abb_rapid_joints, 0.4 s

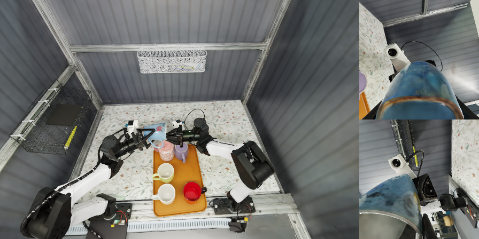R joints 30 92 46 44 -60 98, 273 25 241, -1 100 -1, -19 -2 -98, 6. L joints -21 65 27 46 44 -83, 270 76 275, 42 -90 9, -22 -1 98, 74. Camera -142 -37 874, 64 -2 -77, -4 -100 -1
T_ROB_R: MoveAbsJ [29.8,92.3,46.3,44.2,-60.3,98.4], vmax, fine, tool0;
T_ROB_R: g_MoveTo 6.5;
T_ROB_L: MoveAbsJ [-21.3,65.4,26.6,46.3,43.6,-83.3], vmax, fine, tool0;
T_ROB_L: g_MoveTo 73.8;

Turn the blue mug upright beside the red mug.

T_ROB_R: MoveAbsJ [30.1,92.2,46.4,44.4,-60.1,99.3], vmax, fine, tool0;
T_ROB_R: g_MoveTo 0.0;
T_ROB_L: MoveAbsJ [-21.7,65.3,26.5,46.8,43.6,-82.8], vmax, fine, tool0;
T_ROB_L: g_MoveTo 90.8;
